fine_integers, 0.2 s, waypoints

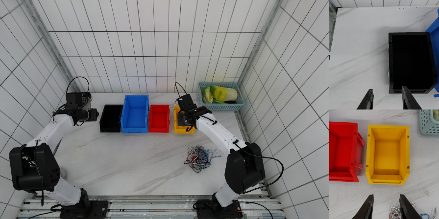R 388 -171 168, 53 -1 -85, 1 -100 1, 40. L 431 334 161, 62 0 -78, 0 -100 0, 40. Camera -112 -56 878, 63 0 -78, 0 -100 0
38796,-17107,16828,30080,140,8693,3977,43073,33364,16146,-29647,1,-10318,3982

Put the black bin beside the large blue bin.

38759,-17103,16810,30055,108,8670,4015,42398,33536,16742,-29711,127,-10327,4008
